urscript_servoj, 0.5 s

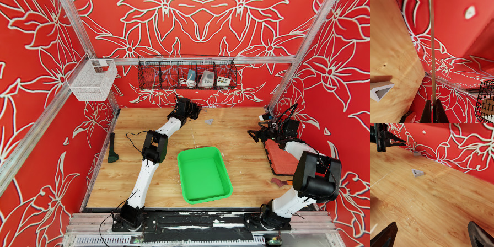R joints -19 95 56 -1 -47 -31, 432 -324 160, 74 52 -43, 57 -82 1, 92. L joints -23 151 127 4 21 -98, 632 -30 129, 67 -67 -32, 41 -2 91, 3. Camera -130 67 873, 64 0 -76, 0 -100 -1
servoj([-0.3255, 1.6499, 0.9748, -0.0230, -0.8134, -0.5490]) # right
rq_move(2) # right
servoj([-0.4083, 2.6324, 2.2165, 0.0658, 0.3649, -1.7163]) # left
rq_move(246) # left

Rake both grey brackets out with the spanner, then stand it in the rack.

rq_move(0) # right
servoj([-0.3972, 2.6446, 2.2381, 0.0144, 0.3788, -1.6944]) # left
rq_move(255) # left
